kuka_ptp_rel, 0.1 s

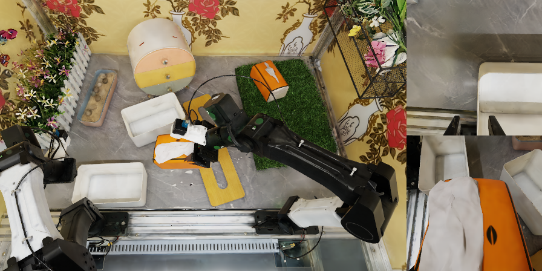R joints 49 77 62 -36 -26 -27, 181 9 212, 5 71 -70, 100 -8 0, 78. L joints 32 50 44 -73 6 30, 133 371 135, 22 3 -98, 4 -100 -2, 27. Camera -103 -20 846, 46 -2 -89, -1 -100 2

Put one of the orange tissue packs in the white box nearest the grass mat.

R: GRIP(57.9)
L: PTP_REL {A1 0.04, A2 -0.07, A3 -0.08, A4 0.09, A5 0.02, A6 0.11}
L: GRIP(26.1)
